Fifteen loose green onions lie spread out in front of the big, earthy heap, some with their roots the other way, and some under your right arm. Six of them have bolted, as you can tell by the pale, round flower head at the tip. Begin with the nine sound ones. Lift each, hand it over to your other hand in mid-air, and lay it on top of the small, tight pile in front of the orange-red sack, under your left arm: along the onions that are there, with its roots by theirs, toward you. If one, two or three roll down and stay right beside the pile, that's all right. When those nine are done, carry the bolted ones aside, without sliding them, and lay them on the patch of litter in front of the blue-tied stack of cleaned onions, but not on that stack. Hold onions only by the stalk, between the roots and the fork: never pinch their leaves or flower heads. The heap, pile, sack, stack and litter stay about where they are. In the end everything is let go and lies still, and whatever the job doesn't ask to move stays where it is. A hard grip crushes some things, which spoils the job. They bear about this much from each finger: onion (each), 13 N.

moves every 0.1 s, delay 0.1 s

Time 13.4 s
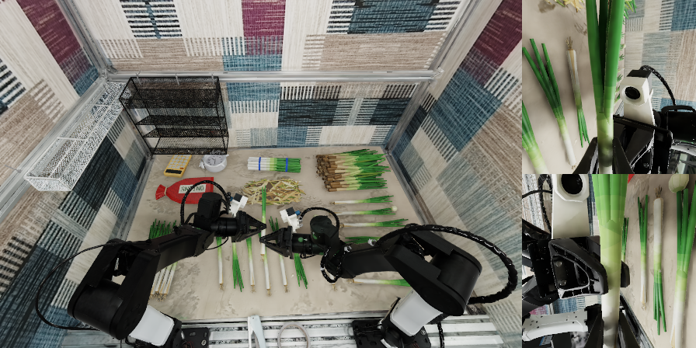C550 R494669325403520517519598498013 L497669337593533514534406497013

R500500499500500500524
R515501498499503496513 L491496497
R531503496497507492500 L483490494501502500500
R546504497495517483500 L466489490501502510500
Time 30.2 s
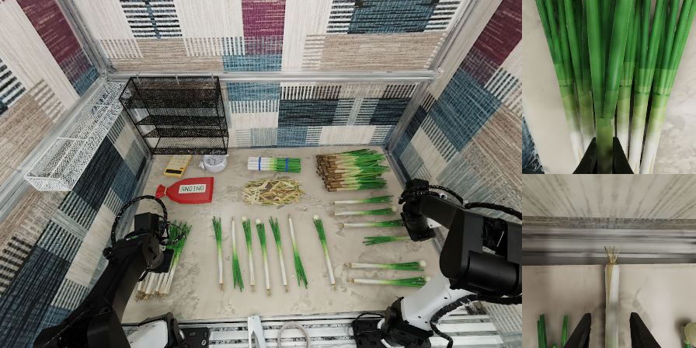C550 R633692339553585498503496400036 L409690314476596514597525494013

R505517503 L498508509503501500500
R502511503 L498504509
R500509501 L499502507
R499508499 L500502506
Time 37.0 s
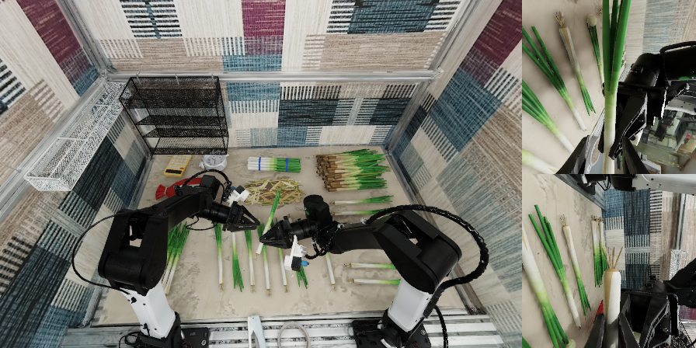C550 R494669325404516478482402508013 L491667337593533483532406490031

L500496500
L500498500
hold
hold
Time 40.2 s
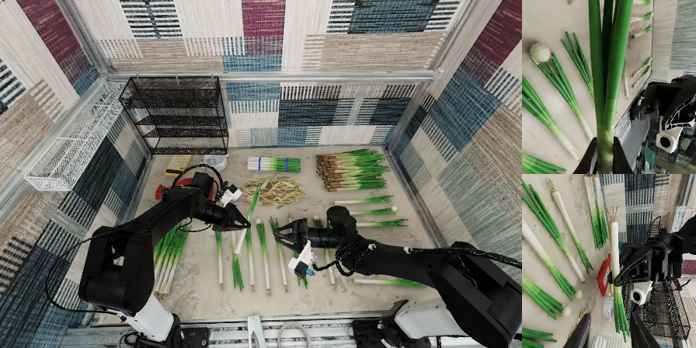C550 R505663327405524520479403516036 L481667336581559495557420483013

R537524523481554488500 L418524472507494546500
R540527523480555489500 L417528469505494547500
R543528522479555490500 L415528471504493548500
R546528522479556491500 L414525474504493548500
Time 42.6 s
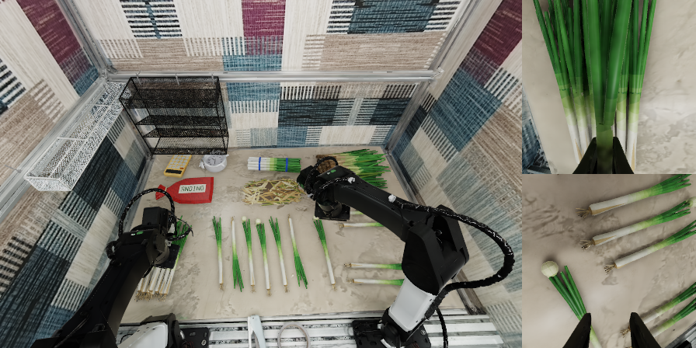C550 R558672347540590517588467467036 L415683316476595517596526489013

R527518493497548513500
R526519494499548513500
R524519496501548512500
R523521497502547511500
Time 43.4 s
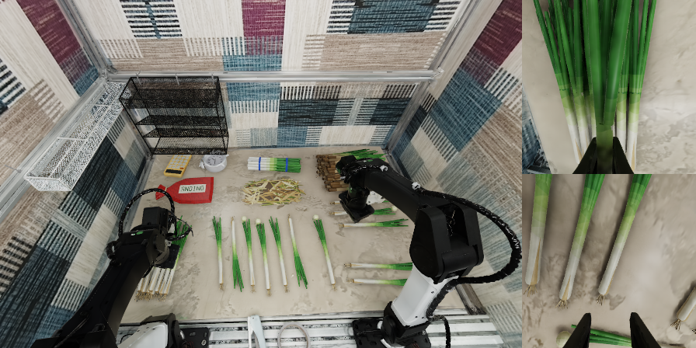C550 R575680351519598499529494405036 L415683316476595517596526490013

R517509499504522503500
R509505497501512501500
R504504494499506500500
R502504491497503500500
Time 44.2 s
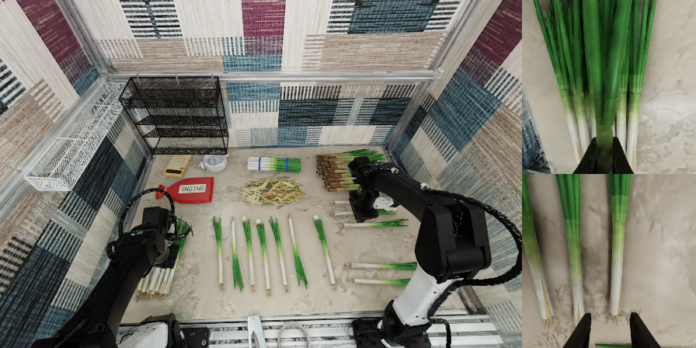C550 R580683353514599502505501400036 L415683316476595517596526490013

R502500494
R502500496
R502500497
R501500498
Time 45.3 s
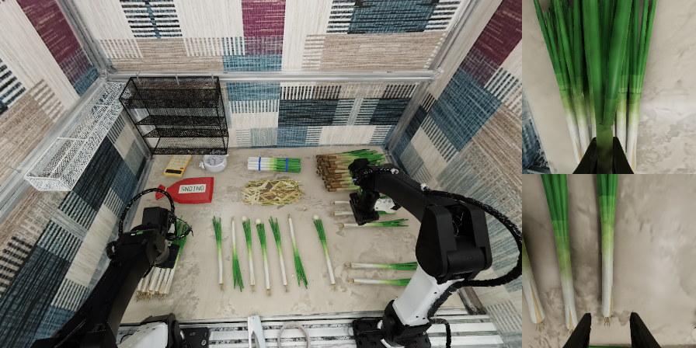C550 R580684350515599499505498400036 L415683317476595518596526490013

R502531509 L498524498
R502535510 L499525497
R502537509 L499522499
R501530509 L499516501
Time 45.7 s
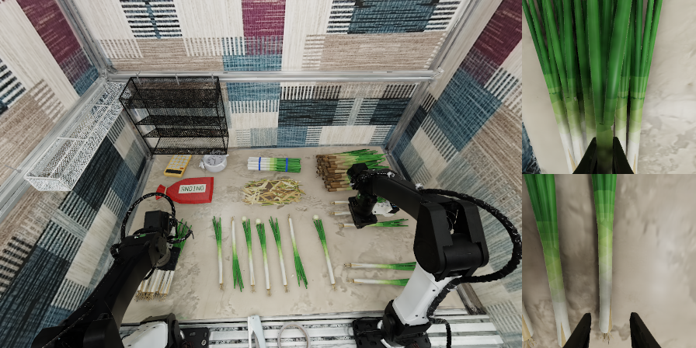C550 R581690350515599498504498400036 L414688316476596516596526490013

R501524509 L499513501
R501517508 L500509500
R501513507 L500508498
R501511505 L501506497
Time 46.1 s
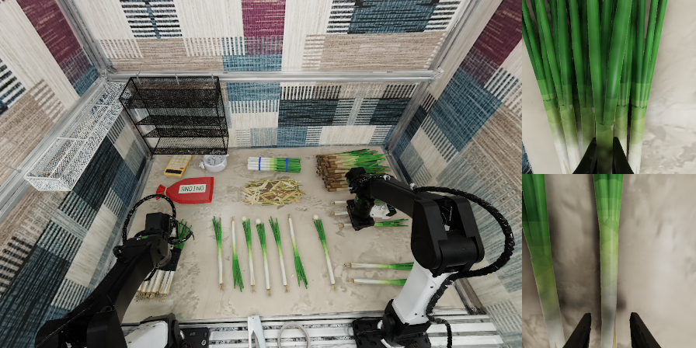C550 R581695351514599499504499400036 L414691317476595518596526490013

R501511504 L501507496
R501511503 L501506495
R501511503 L501506495
R501509502 L501505495
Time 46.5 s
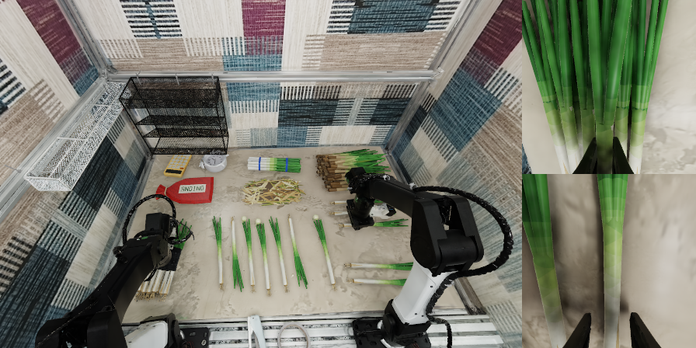C550 R581696352514599500504499400036 L414691317476595518596526490013

R501505502 L501503498
R500501502
hold
hold
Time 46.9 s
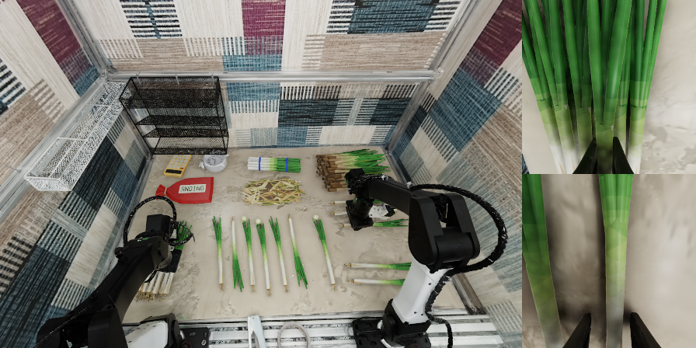C550 R581697352514599499503499400036 L414692316476596517596526490013

hold
R500500499500500500486 L500500499500500500509
R500500499500500500486 L500500499500500500509
R500500499500500500481 L500500500500500500505
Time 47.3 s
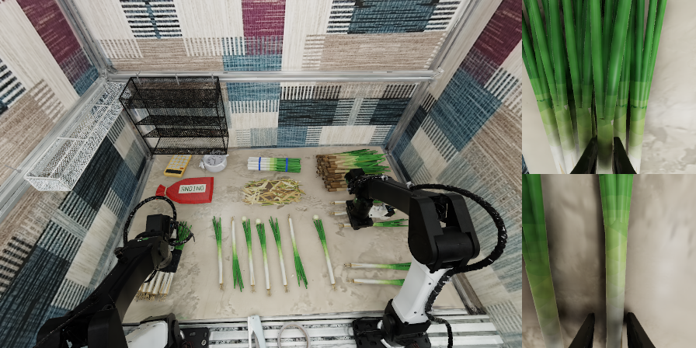C550 R581698352514599499503499400026 L414692316476596517596526490018

R500500498500500500488
R497489498500500500494 L501489500
R495478497 L502478500
R491459496 L510465502500500499500
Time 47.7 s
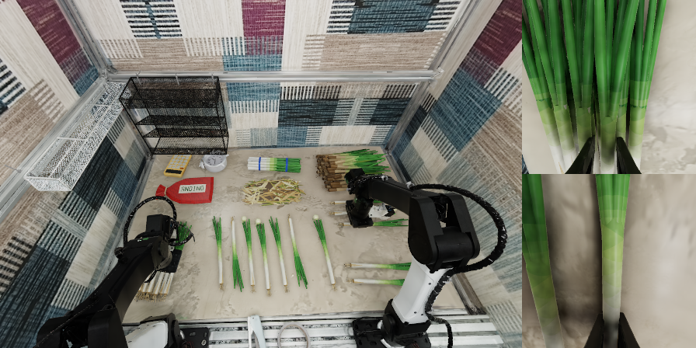C550 R581698352515599499503498400013 L414692316476596517596526490021

R488440497 L517454507501500498500
R477427498513490502500 L530460508500499487500
R469423493522480503500 L539471504497497476500
R457436482526472505500 L547483502495496468505
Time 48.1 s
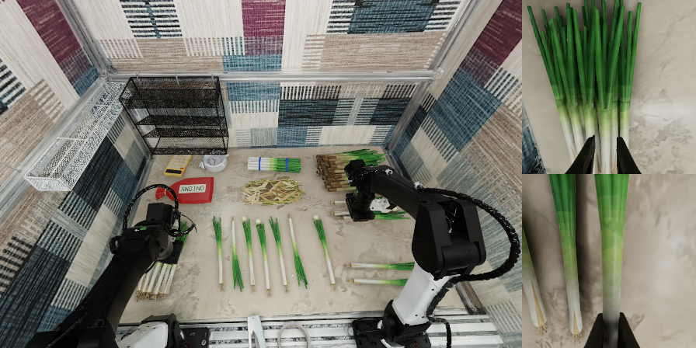C550 R577684353514599505508504400013 L419680320481596520597521488021

R449452480527468507500 L552489503494496464505
R440474483528466510500 L555490505494496461506
R434485489529466513500 L557487508495496460500
R428488492530466518500 L558484510497496459500
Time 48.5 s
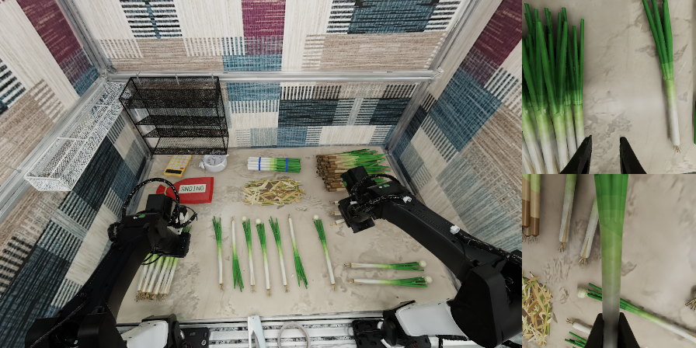C550 R562672343502595531538528412013 L433678322512598514599489490028

R424484496532466523500 L558482512498497459500
R421479498532466527500 L558480513498497459500
R418475498531465530500 L558478517499497459500
R415471497529465534500 L559477519500497458500
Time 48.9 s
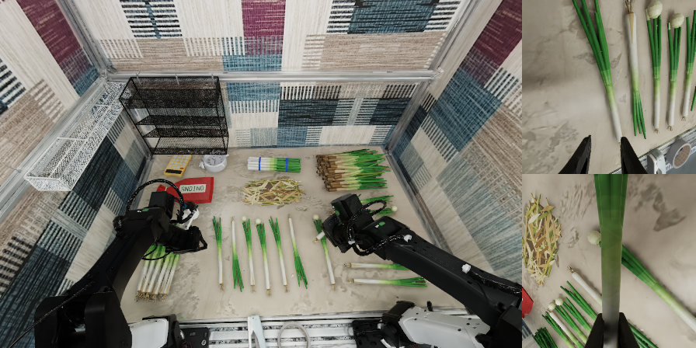C550 R543675335474585546557552436013 L449676324547588511589454495028

R413468495528464536500 L559476519501497458500
R412464492526464539500 L559478517500498458500
R411462490524463541500 L558479515499498457500
R415461488521464542500 L557477516500498460500
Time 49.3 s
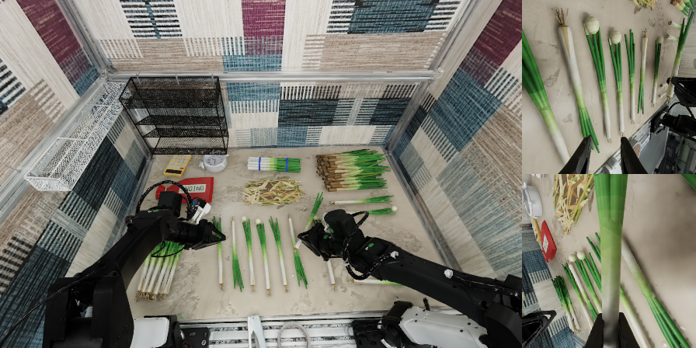C550 R523678331440566544556575464013 L465673328575565513566425498028

R418457485519465543500 L555475518501498462500
R428451484518468541500 L551472520502499472500
R436447484516472539500 L547472522503500482500
R456446488514480531500 L531474519503500489500
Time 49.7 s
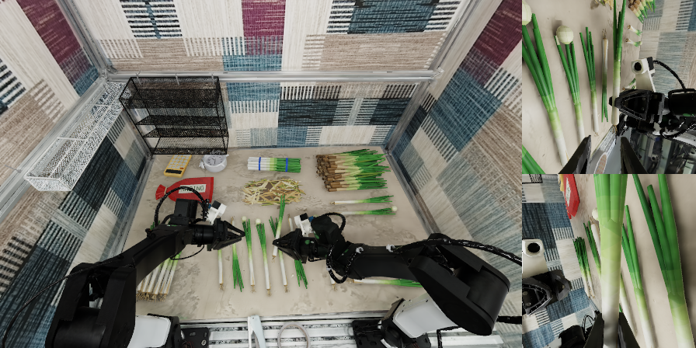C550 R503681327414544526540590482013 L481671331590541513542409502028

R470447493513486524500 L517481513503500493500
R481450498512491519500 L506487510502499495500
R485457500511494515500 L503490508502499496500
R488465499509495512500 L503492506501500497500
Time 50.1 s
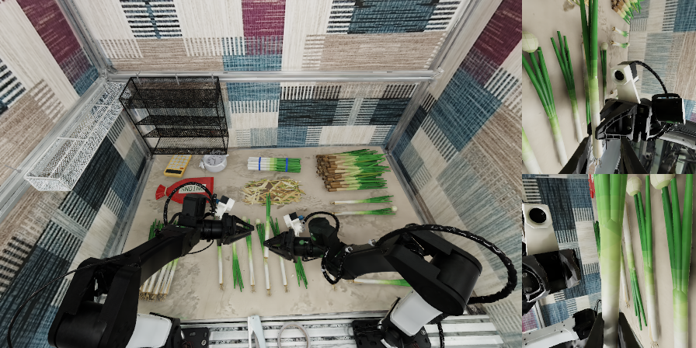C550 R496676325406530519528595490013 L486667333592536514536407501028

R489469499508495510500 L502493504
R490473499507496509500 L502495503
R493479499505497507500 L502494502
R496486499504499504500 L502494502
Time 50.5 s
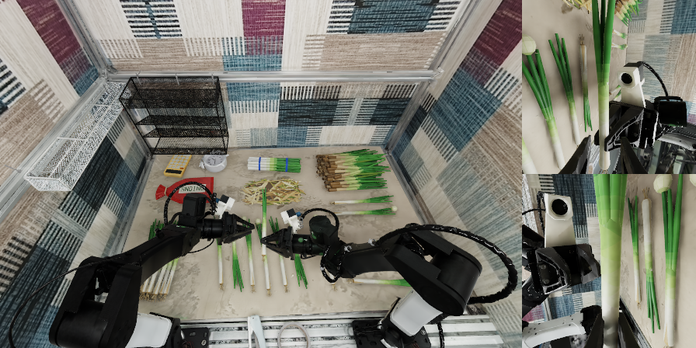C550 R494670325404522517522597495013 L487667334593535514535406502028

R499493500 L501495502
R500496501 L501497501
R501497501
R501497501
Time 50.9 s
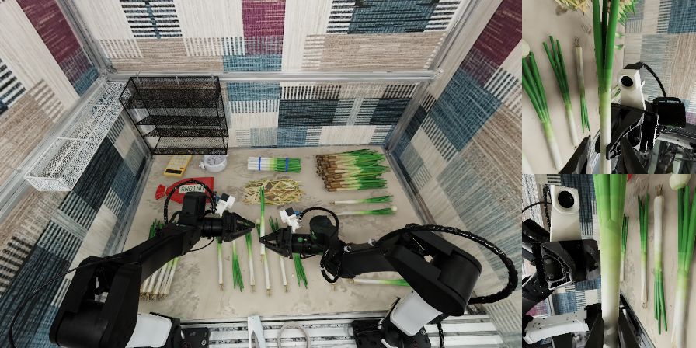C550 R493668324403520516519598497013 L487665335593533514534406500028

R501499501
hold
R501502501
R501502501
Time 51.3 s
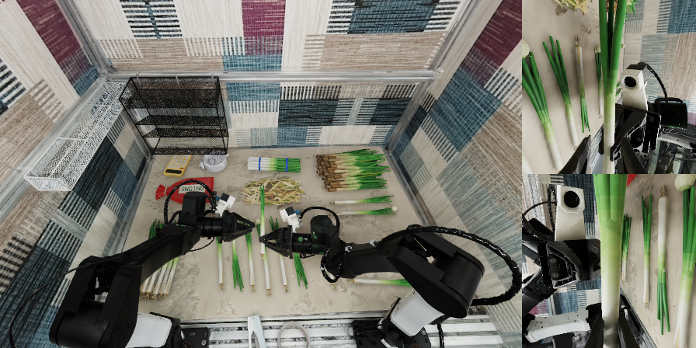C550 R493667324403519517519598498013 L487665335593533514534406500028

R500502501
R500502501
R500502500
R500502500
R500502500
R500502500
R500502500 L506501502
R500502500 L513501505
L521504508
L527507510501499501500
L523508511501497501500
L517506512502496501500
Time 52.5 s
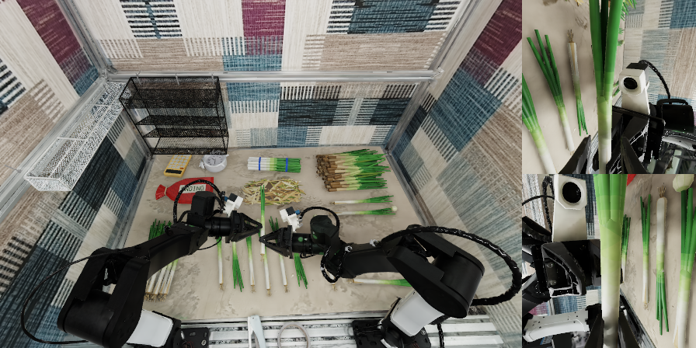C550 R493668324403519517519598498013 L494667334594533511534406500028

L508502512502496501500
L503500510502496501500
L501500508502497500500
L500501506501497500500
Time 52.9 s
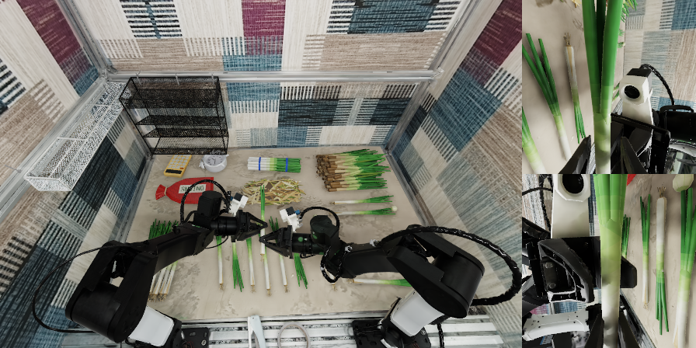C550 R493668324403519517519598498013 L497668336593533512534406499028

L500501504501498501493
L500503503500498501493
L500503502500498501485
L500502502500499501489
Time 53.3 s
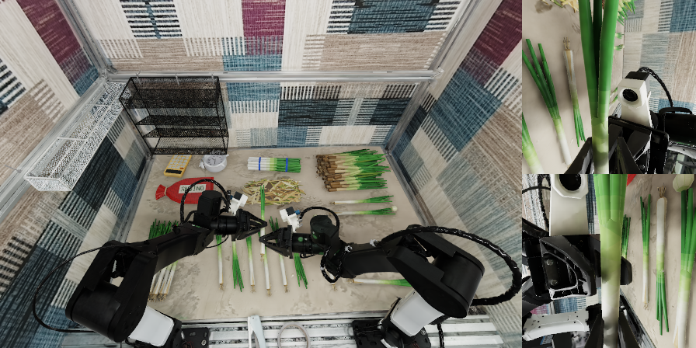C550 R493667325403519517519598498013 L497668337593533514534406499020

L501501500500500500494
R501501499
R501502498499499500524
R501502498499499500524
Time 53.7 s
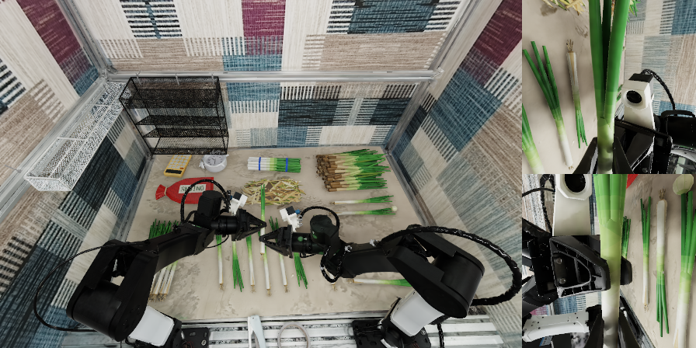C550 R493667325403519517519598499018 L497668338593534515535406500013

R517500498499502497513 L490497497500500502500
R533498498499505495500 L478494496500500504500
R550500507498514485500 L461494490500501516500
R560505518496523477500 L446490487502503526500
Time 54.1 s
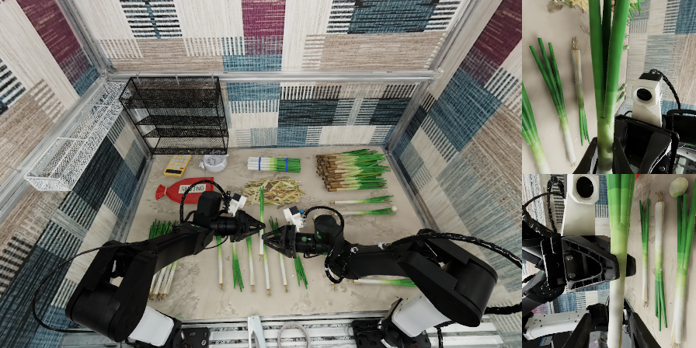C550 R498665325404520520521598499036 L494669337592537515538407501013

R563517529491529469500 L435495479503505537500
R565532535485533464500 L427510468500506545500
R566540540480534462500 L422528456495506550500
R569540538478535462500 L419535451493506553500
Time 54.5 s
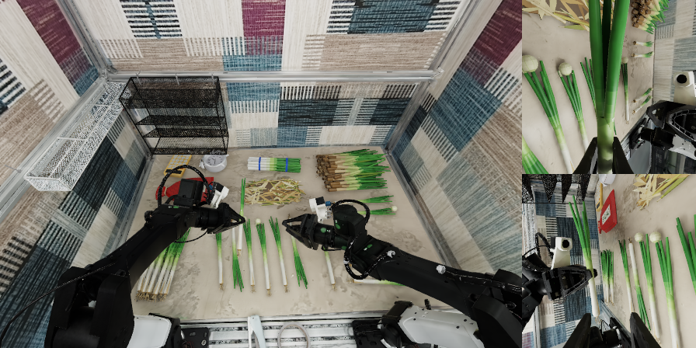C550 R514661335419539544538592489036 L477665338576562520564424494013

R572536535476535464500 L417532452494506553500
R573534533474535466500 L415526457496506554500
R574535531471535468500 L414522461498506554500
R575534528469536470500 L413523462498505554500
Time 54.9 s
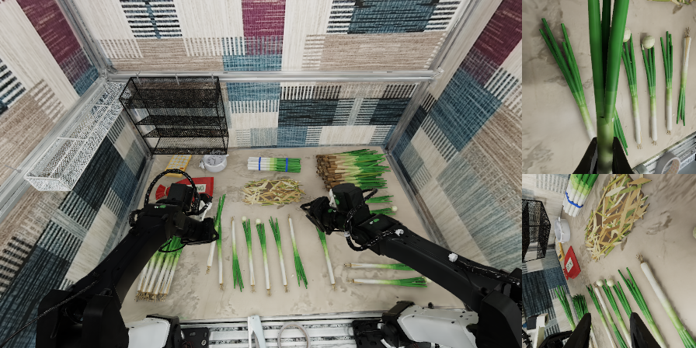C550 R531665350452567556554573458036 L455674329537591518593463492013

R575532525467536473500 L416524461497503551500
R574530522466537476500 L419521464497502548500
R573533518464537479500 L430514471498502537500
R571537513462536481500 L440509477499501527500
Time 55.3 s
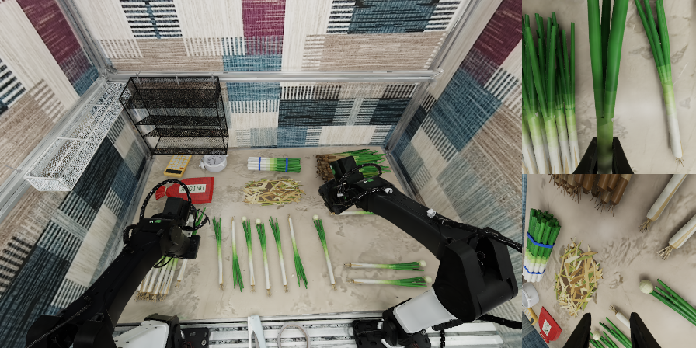C550 R550670366487588546547546425036 L433681321495598518599508488013

R566537507463534484500 L459503485499501517500
R561535501463532486500 L476501490499502511500
R552528494469525489500 L488500492498502507500
R544522490475519492500 L491500491498501505500
